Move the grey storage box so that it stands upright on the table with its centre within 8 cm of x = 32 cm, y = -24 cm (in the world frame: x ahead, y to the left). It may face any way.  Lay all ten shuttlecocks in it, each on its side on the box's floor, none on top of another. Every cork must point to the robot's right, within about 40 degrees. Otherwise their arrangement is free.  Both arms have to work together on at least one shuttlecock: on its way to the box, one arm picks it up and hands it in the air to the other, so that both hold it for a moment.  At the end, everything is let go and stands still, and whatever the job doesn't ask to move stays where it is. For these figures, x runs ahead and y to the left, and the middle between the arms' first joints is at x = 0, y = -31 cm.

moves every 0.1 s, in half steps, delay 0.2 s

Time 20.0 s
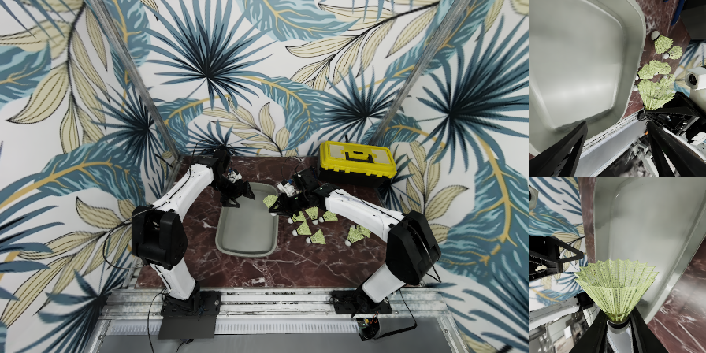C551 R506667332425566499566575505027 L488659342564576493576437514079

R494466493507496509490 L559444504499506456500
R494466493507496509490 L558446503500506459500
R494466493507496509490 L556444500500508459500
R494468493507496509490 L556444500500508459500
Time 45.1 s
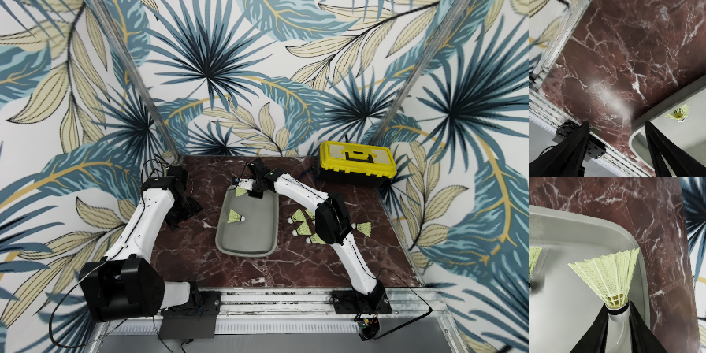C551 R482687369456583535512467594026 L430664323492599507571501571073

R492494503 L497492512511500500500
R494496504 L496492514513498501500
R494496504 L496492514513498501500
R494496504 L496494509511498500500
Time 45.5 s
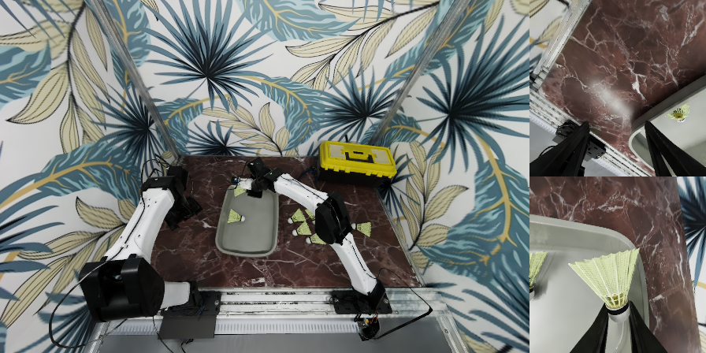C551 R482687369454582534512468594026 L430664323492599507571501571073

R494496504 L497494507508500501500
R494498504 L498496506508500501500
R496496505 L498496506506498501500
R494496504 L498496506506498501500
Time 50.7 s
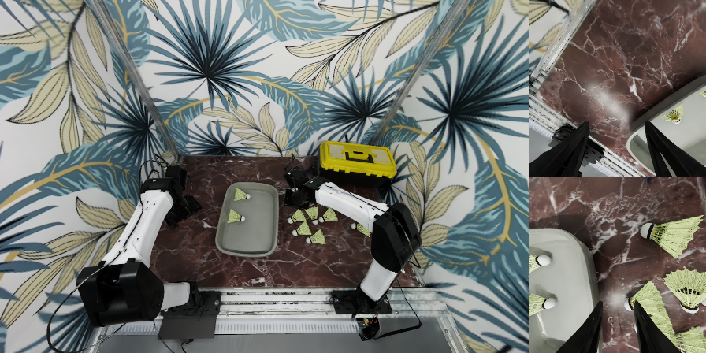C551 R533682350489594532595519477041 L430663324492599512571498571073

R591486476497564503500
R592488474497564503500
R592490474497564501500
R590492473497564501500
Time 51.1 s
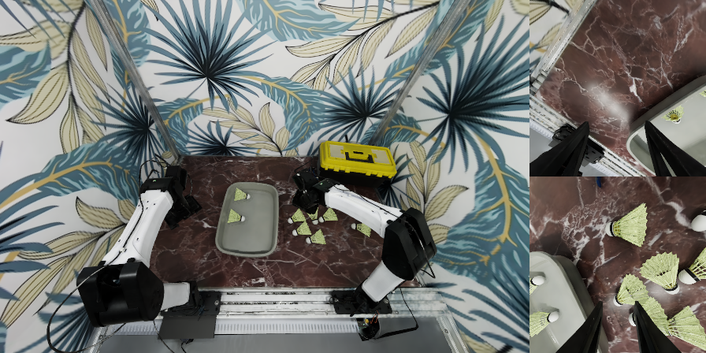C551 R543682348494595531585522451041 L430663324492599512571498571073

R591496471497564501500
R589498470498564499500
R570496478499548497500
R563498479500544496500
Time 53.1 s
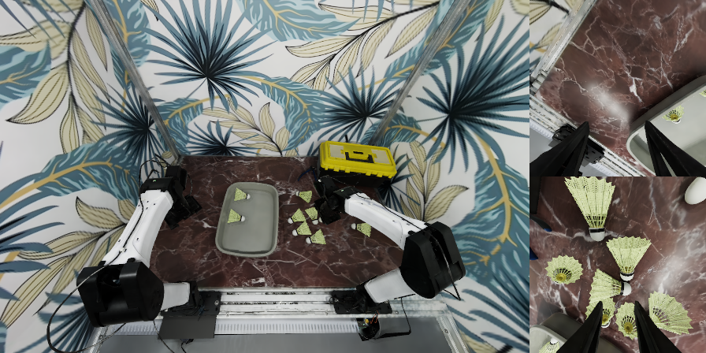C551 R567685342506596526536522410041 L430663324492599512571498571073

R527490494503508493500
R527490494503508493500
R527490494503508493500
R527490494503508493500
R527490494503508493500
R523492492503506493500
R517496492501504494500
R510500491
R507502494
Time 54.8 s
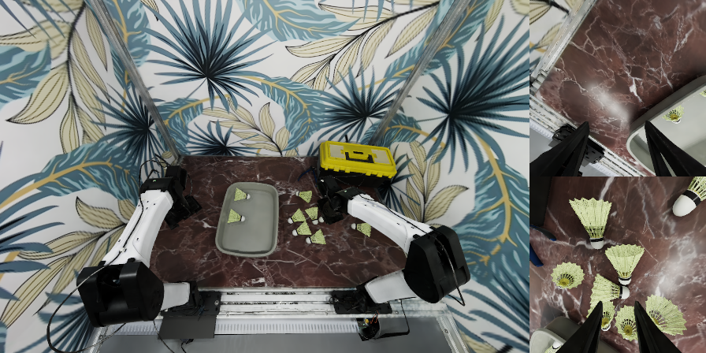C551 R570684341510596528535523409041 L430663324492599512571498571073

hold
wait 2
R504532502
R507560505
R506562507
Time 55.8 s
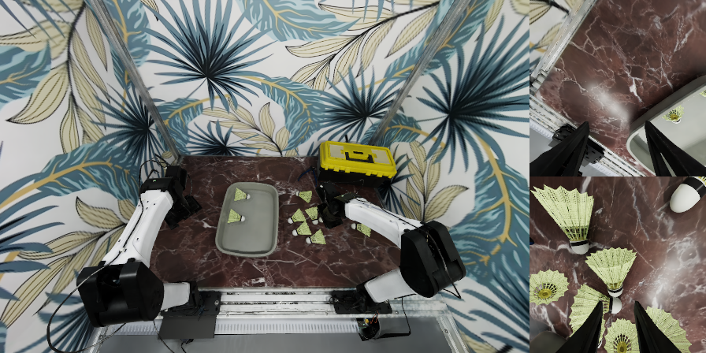C551 R572694341512596526533521408041 L430663324492599512571498571073

R494536524504496502500
R495528522504494502500
R495524517502494501500
R497524512
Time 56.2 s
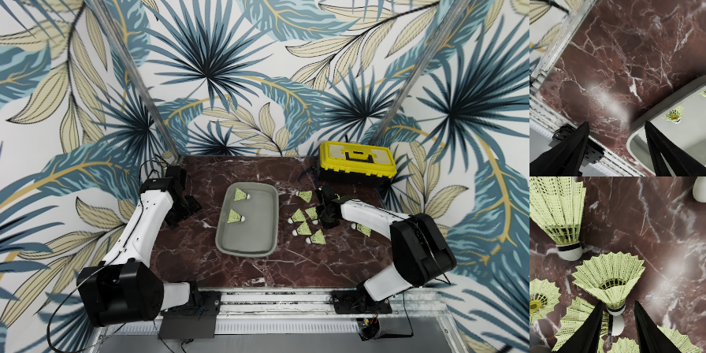C551 R572700343512596527532522408041 L430663324492599512571498571073

R496520509499496502470
R498518506499496502470
R497514503499496502484
R495514502497494501487
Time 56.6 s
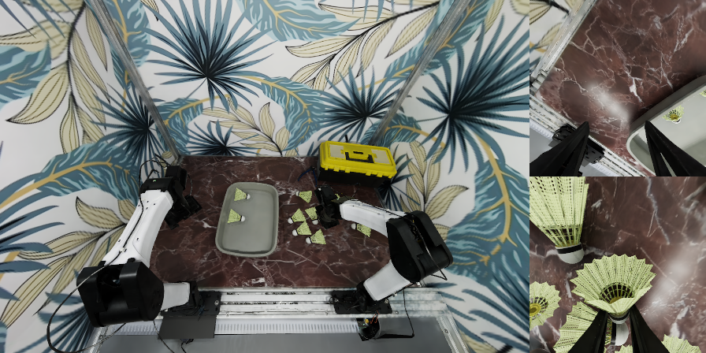C551 R573701344511595528532523408025 L430663324492599512571498571073

R496514500497494501487
R496514500497494501487
R496486500
R496458500
R496430500497488501490
R493406506500480500490
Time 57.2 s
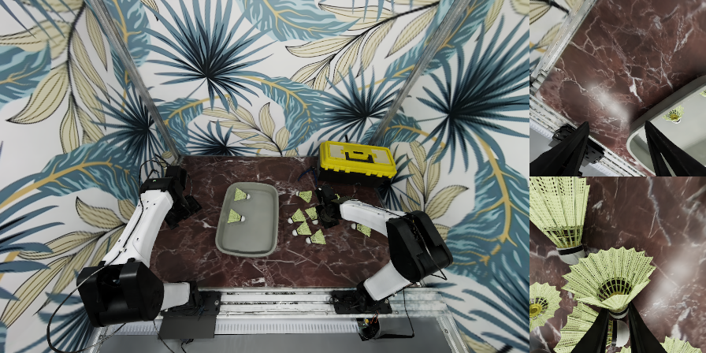C551 R573699343512596526532521408025 L430663324492599512571498571073

R488404503498466499490
R484416496493454497490
R468436482487444495490
R454446476487440495490
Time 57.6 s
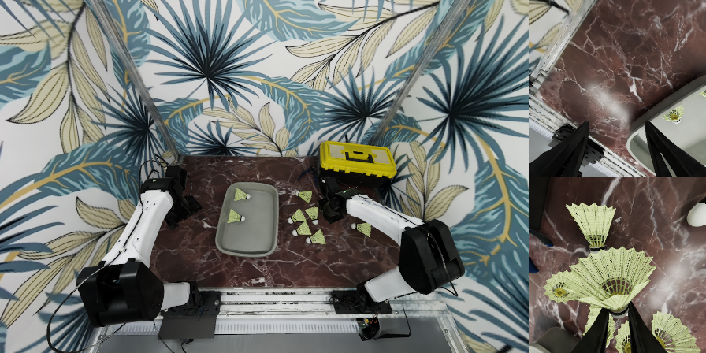C551 R572686345510595530541523412025 L430663324492599512571498571073

R438458471490438493490
R423466471491436496490
R419476472493436497490
R417482475493438497490
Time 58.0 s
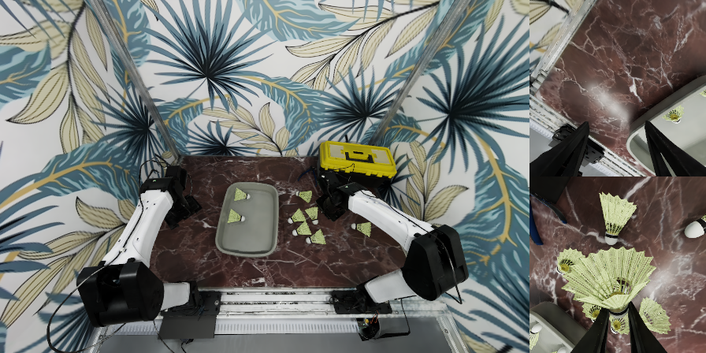C551 R565680341507596527564516425025 L430663324492599512571498571073

R417488475494438498490
R416492477494440498490
R415498479494440498490
R414500478493440497490
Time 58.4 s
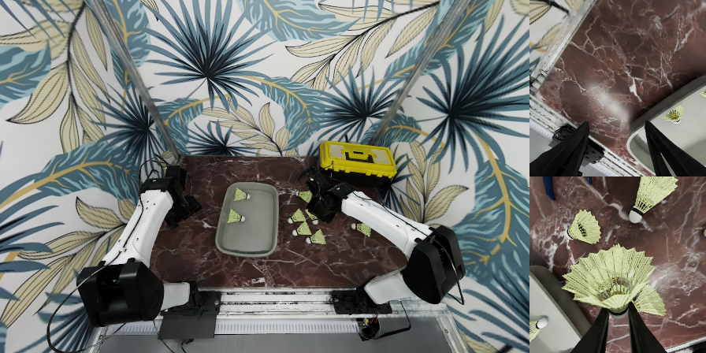C551 R553678336502596526583513446025 L430663324492599512571498571073

R414502478494440498490
R412500478494440498490
R412500478494440498490
R412500478494438498490
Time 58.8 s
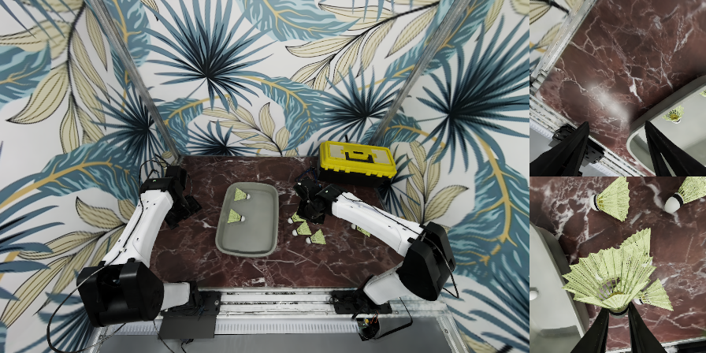C551 R542678332499597524595509471025 L430663324492599512571498571073

R413502476496438498490
R413502474494438498490
R411502473496438498490
R411502475496438498490
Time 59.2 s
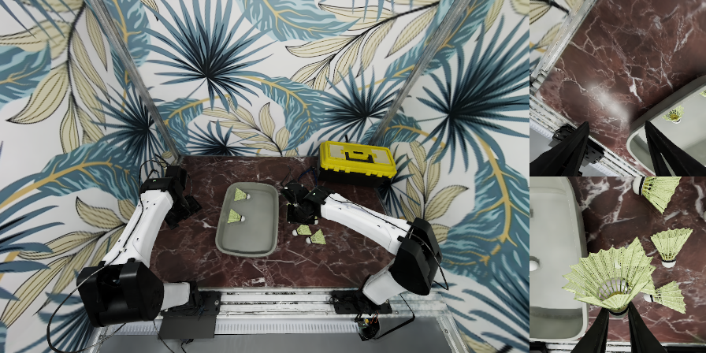C551 R530678328495597522600505498025 L430663324492599512571498571073

R412504471496438498490
R412504471496438498490
R412504471496438498490
R413504469494438498490
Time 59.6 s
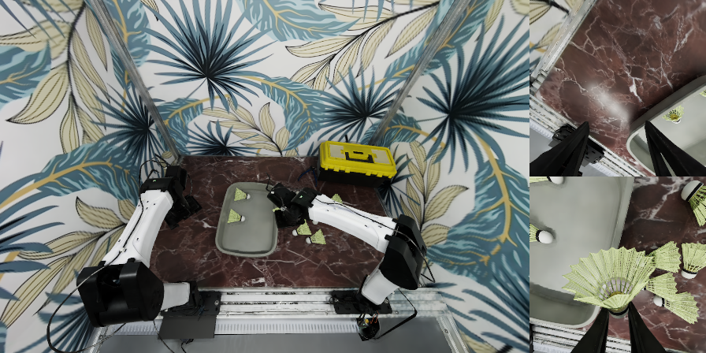C551 R519678324492598520597503526025 L430663324492599512571498571073

R411502469494438498490
R412504467496438498490
R413506465496436498490
R415508464494436498490
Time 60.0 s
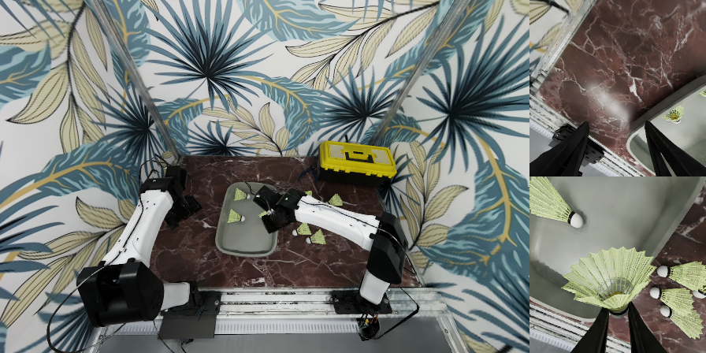C551 R506678319489598517584500554025 L430663324492599512571498571073

R415510466494436498490
R415510464496436498490
R417514460496436498490
R420518459494438498490
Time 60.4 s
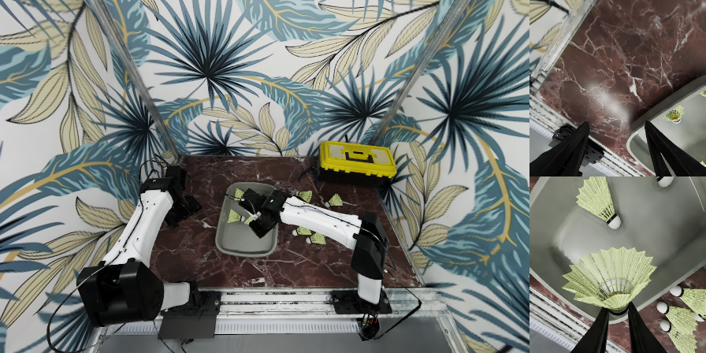C551 R496678316487598515569499573025 L430663324492599512571498571073

R440516468494452499490
R445520470494456499490
R453522471494460499490
R446520473495460502490
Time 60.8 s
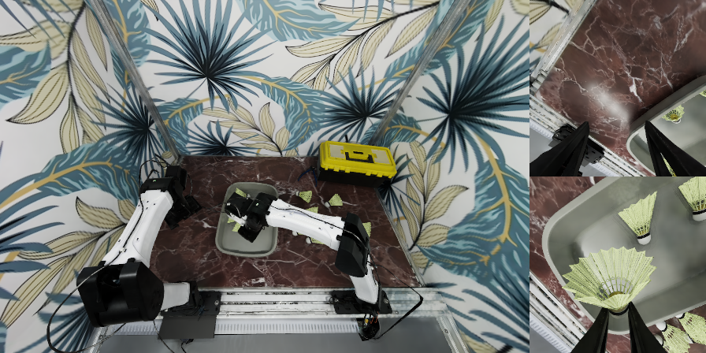C551 R488679312486598512550497586025 L430663324492599512571498571073

R453522471493466501490
R460520472493470501490
R463520475493474501490
R465520476495474502490
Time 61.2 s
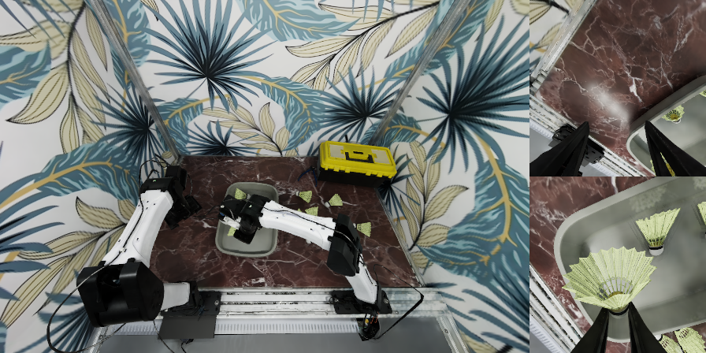C551 R483681311485598510537496593025 L430663324492599512571498571073

R465520476492476503490
R467522475492476503490
R465520476492476503490
R468518478494480504490
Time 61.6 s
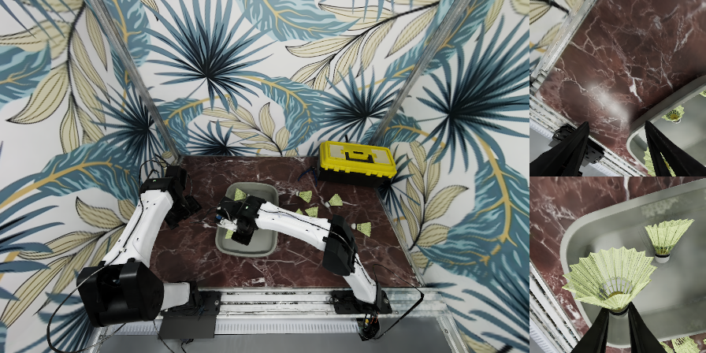C551 R481683310485598509531496595025 L430663324492599512571498571073

R470516479494484504490
R476514479492488503490
R477512482492490503490
R479512482492490503490
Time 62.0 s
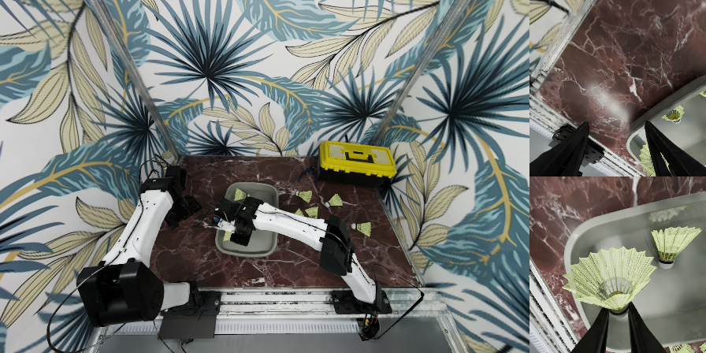C551 R480683309485598509526496596025 L430663324492599512571498571073

R479514482492490503490
R480514481492490503490
R480514481492492503490
R480514481492492503490
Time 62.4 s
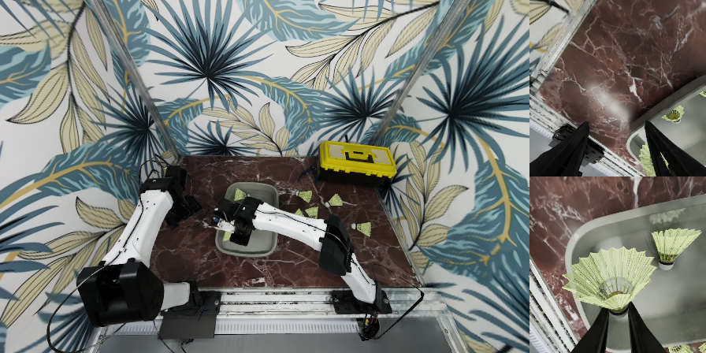C551 R480683309485598509526495597025 L430663324492599512571498571073

R480514481492492503490
R480514481492492503490
R479514482492492503490
R480514481492492503490
R483512484494492504490
R486508487494494504490
R488508488494494504490
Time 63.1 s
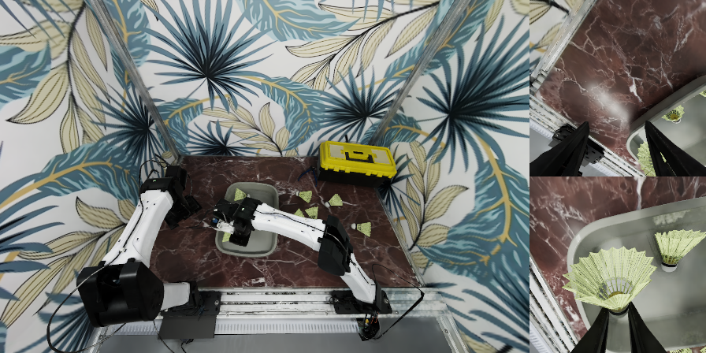C551 R479684308485599507525497597025 L430663324492599512571498571073

R488506488495494502490
R487508490497494503490
R487508490497496503490
R487508490497496503490
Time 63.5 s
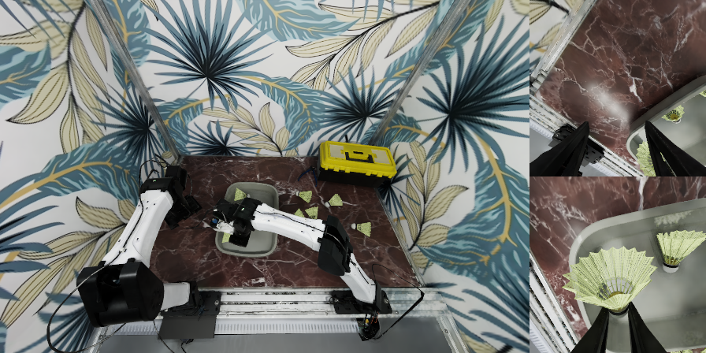C551 R478684308484599507524497597025 L430663324492599512571498571073

R487508490497496503490
R487508490497496503490
R489508491497496503490
R489506491497496503490
R492506494
R493506497
R493506497
R493506497
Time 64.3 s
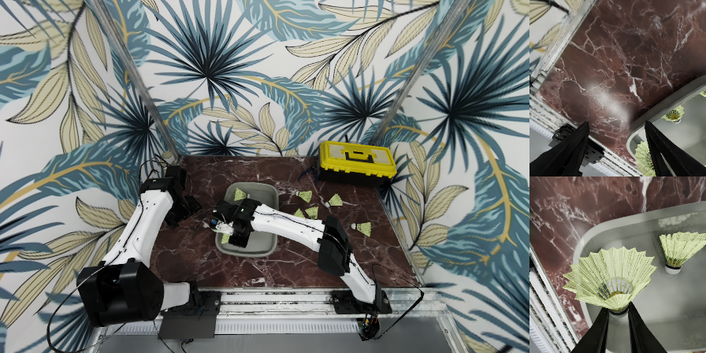C551 R478684307484599506523498597025 L430663324492599512571498571073

R493506497
R493504497
R493504497
R494532498497502503490
R497562497497506503490
R501578494497506503490
R497572497497508503490
R486548503499508508490
R481536505501506509490
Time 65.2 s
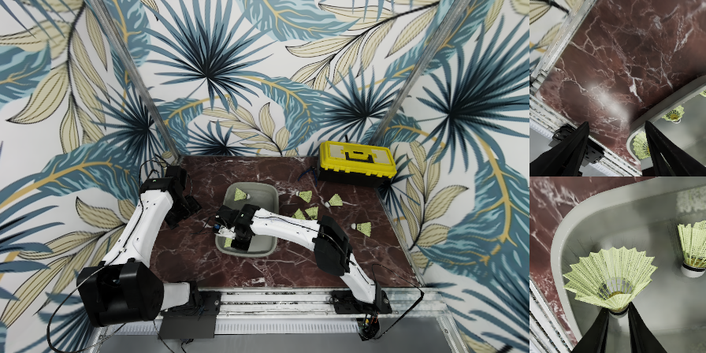C551 R481695306487599504524499597025 L430663324492599512571498571073

R488534502499504506490
R494534499
R496528498
R496524498
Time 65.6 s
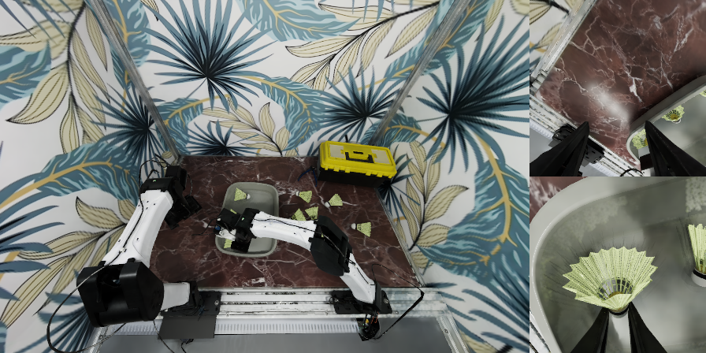C551 R478699307483598506526499597025 L430663324492599512571498571073

R499518497497502501514
R502516496497502501512
R502514496496502500509
R502514496
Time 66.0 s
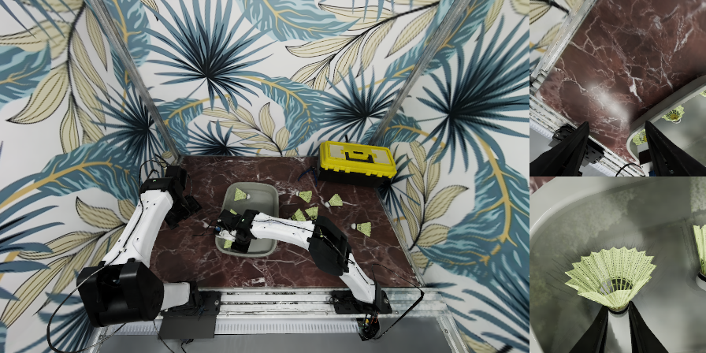C551 R478700307482598506526499597036 L430663324492599512571498571073

R501510498
R501510498
R501482498
R501452498
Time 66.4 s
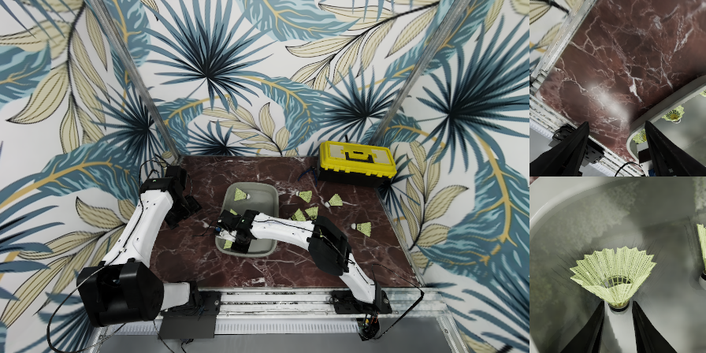C551 R478700306483598506526499597036 L430663324492599512571498571073

R512416503499512502500
R522388505501520503500
R554400512501528503509
R576408521504534506509
R591426530505538509505
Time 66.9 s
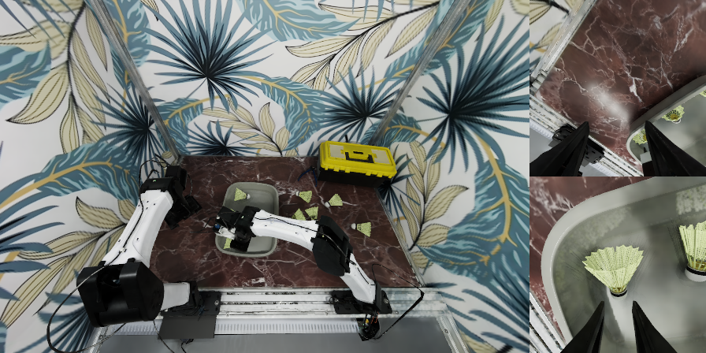C551 R479691306483598505530500595040 L430663324492599512571498571073

R572454531504532506500
R563472536508532508500
R563482536509534510500
R582484533509536508500
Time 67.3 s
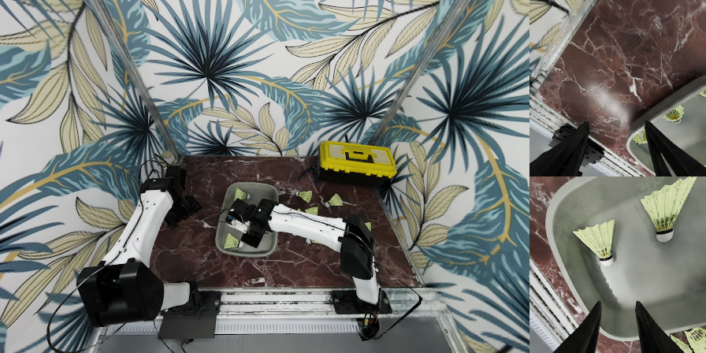C551 R493684309483598509546500589045 L430663324492599512571498571073

R558472531509530510500
R556468541512532514500
R561474541512532514500
R581482539511536511500
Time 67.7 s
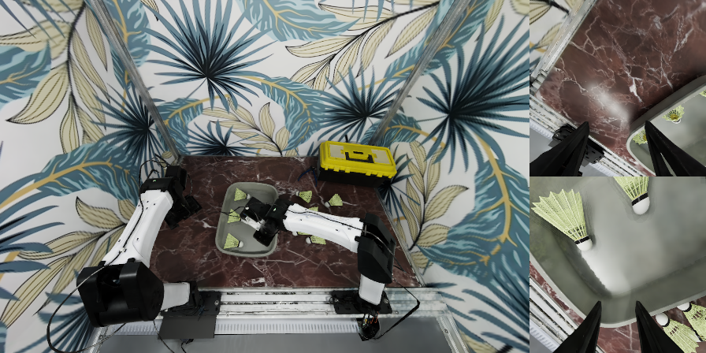C551 R502683313484598513556499583045 L430663324492599512571498571073

R561480535511530511500
R560478539512530512500
R562480537512532512500
R578482536511534509500
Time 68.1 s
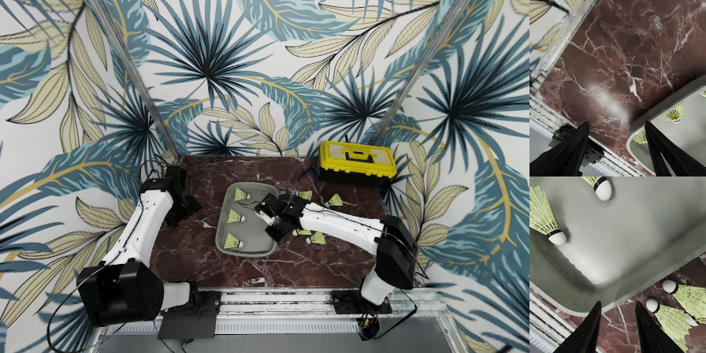C551 R515683317484597518568498573045 L430663324492599512571498571073

R562480533511528509500
R563480536511530509500
R568484535513532510500
R583488535512534507500
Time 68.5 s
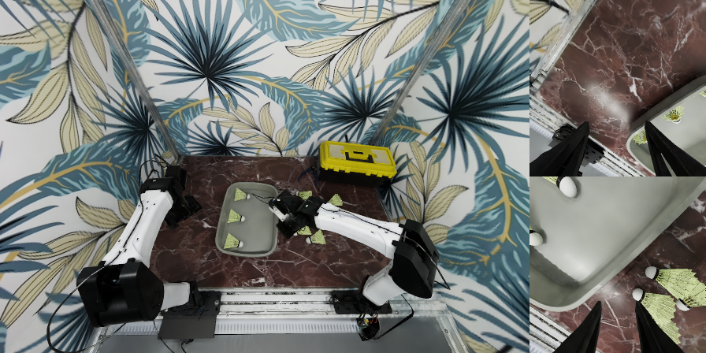C551 R524682321484596522577498564045 L430663324492599512571498571073

R567484531512528507500
R564484534512528507500
R568486534512530507500
R584490533512534507500
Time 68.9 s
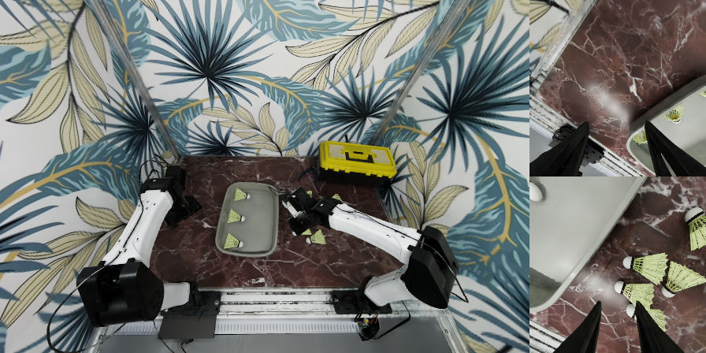C551 R536682325486595527586498551045 L430663324492599512571498571073

R568488529512528507500
R564492529513528505500
R559496530513526505500
R562500529511526505500
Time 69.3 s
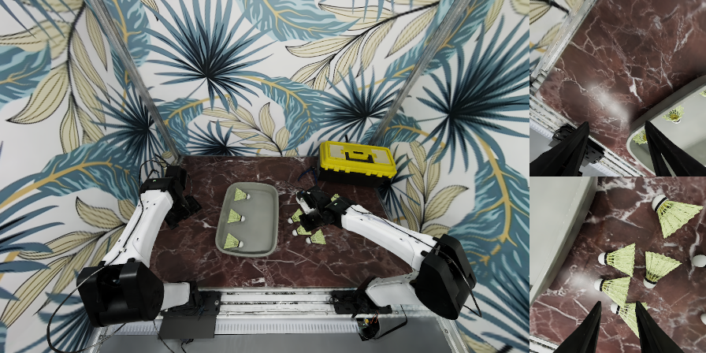C551 R546682328488595530592499540045 L430663324492599512571498571073

R558496527511526505500
R540492524513518505500
R533494520513516505500
R530496517511514505500
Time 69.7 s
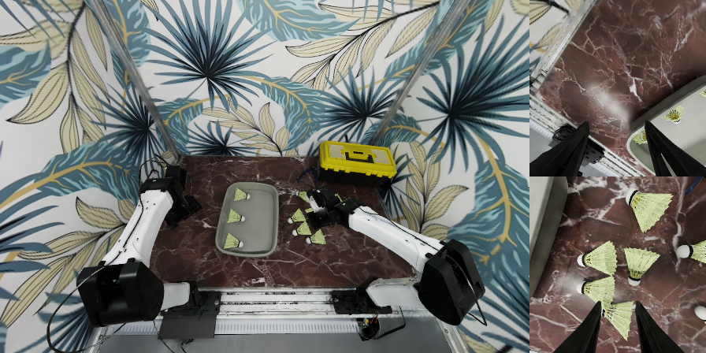C551 R555684331491594533595499530045 L430663324492599512571498571073

R528496516509514504500
R523496517509512504500
R522496516509512504500
R521496513509512504500
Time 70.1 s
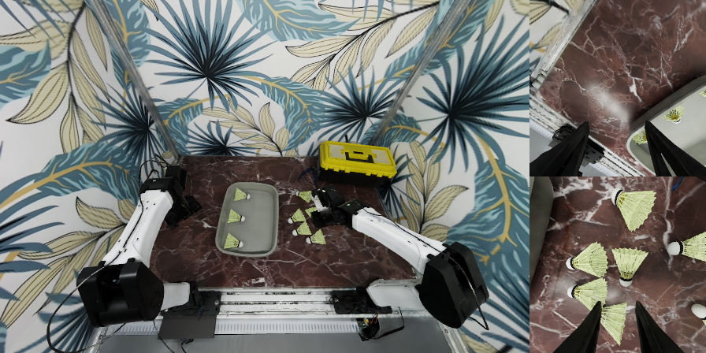C551 R559685333492593535597499525045 L430663324492599512571498571073

R521496513509512504500
R519494512509510504500
R514490513509508504500
R509488510509506504500
